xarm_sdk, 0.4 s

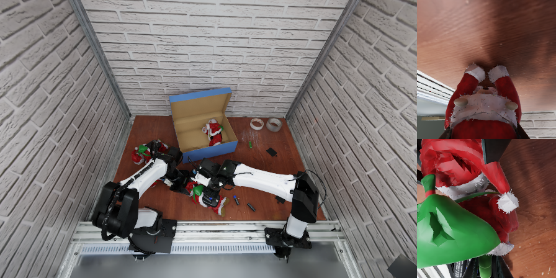R 155 69 112, 5 24 -97, 93 -38 -4, 20. L 163 161 91, -13 -56 -82, 97 -24 1, 47. Camera -135 83 886, 61 1 -79, 7 -100 4
right.set_servo_cartesian([154.7, 69.0, 112.4, -177.3, -14.0, 67.3])
right.set_gripper_position(185)
left.set_servo_cartesian([162.9, 160.7, 91.1, 179.6, 34.9, 75.8])
left.set_gripper_position(431)

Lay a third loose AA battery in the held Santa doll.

right.set_servo_cartesian([152.1, 68.1, 107.0, -177.3, -14.1, 67.8])
right.set_gripper_position(77)
left.set_servo_cartesian([162.9, 160.8, 91.1, 179.6, 34.8, 75.8])
left.set_gripper_position(391)
